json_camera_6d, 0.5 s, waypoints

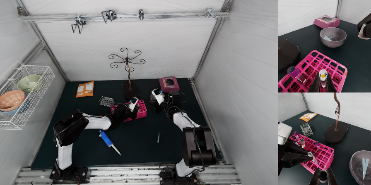R 78 64 879, -71 -19 68, 68 -47 57, 14. L -10 105 932, 63 -31 71, 74 50 -44, 11. Camera 876, -1 -64 -77
{"right": {"position": [0.078, 0.064, 0.879], "rotation": [-0.214, -0.861, -0.461, 0.676, -0.471, 0.567], "gripper": 0.014}, "left": {"position": [-0.010, 0.105, 0.932], "rotation": [0.222, -0.807, -0.547, 0.745, 0.503, -0.439], "gripper": 0.011}}

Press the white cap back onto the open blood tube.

{"right": {"position": [0.034, 0.072, 0.898], "rotation": [-0.196, -0.932, -0.305, 0.441, -0.362, 0.821], "gripper": 0.000}, "left": {"position": [-0.011, 0.114, 0.937], "rotation": [0.213, -0.799, -0.563, 0.745, 0.505, -0.435], "gripper": 0.000}}
